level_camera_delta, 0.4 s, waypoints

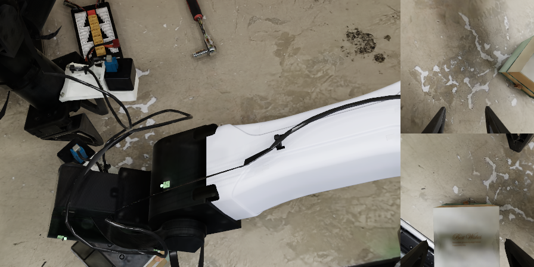R -87 625 228, -30 91 29, 67 -1 74, 93. L -141 627 374, 50 87 -4, -4 -2 -100, 49. Camera 725, 0 87 50, 100 0 0

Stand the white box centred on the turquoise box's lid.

R582472519500500501501 L500500500500500500501
